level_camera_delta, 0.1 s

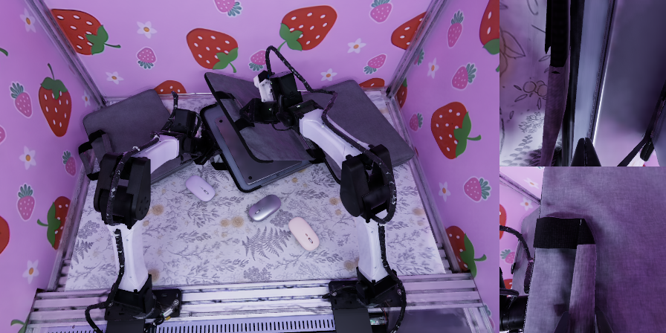R -24 726 604, -71 56 43, 70 62 35, 20. L -121 868 557, 56 76 34, 64 -65 41, 0. Camera 910, -1 87 49, 100 2 0

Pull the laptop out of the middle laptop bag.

R499498501501499501480 L501502502500500499500
